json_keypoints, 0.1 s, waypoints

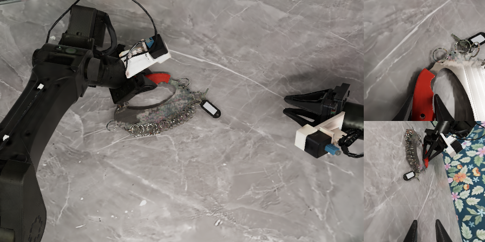R 338 -237 100, 54 75 -38, 64 -9 76, 22. L 479 11 24, 6 -64 -76, -99 -14 3, 29. Camera 145 8 754, 30 -6 -95, -21 -98 0
{"right": {"points": [272.9, -326.7, 145.4, 324.6, -235.0, 84.1, 351.9, -238.6, 116.3]}, "left": {"points": [471.2, 87.9, 115.1, 454.6, 7.3, 24.4, 503.1, 14.1, 22.8]}}

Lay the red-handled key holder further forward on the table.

{"right": {"points": [271.6, -327.1, 142.5, 321.4, -234.9, 80.0, 349.9, -238.4, 112.9]}, "left": {"points": [476.7, 90.4, 110.6, 473.6, 7.0, 23.8, 493.5, 9.1, 23.4]}}
